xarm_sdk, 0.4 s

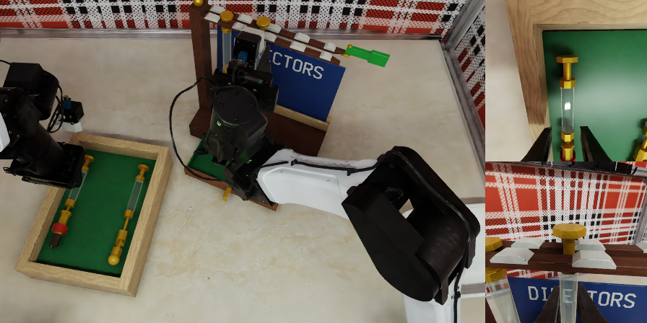R 471 -55 247, 94 -34 6, -34 -94 0, 14. L 315 286 92, 7 -2 -100, -20 -98 0, 26. Camera -6 0 755, 47 -4 -88, -2 -100 3
right.set_servo_cartesian([470.6, -55.2, 246.9, -4.0, -86.3, 164.2])
right.set_gripper_position(136)
left.set_servo_cartesian([314.7, 286.2, 92.1, -180.0, -4.3, -11.8])
left.set_gripper_position(258)

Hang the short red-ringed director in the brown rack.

right.set_servo_cartesian([474.8, -47.4, 241.1, 27.2, -86.9, 133.6])
right.set_gripper_position(0)
left.set_servo_cartesian([314.5, 286.2, 92.2, -180.0, -4.3, -11.8])
left.set_gripper_position(245)
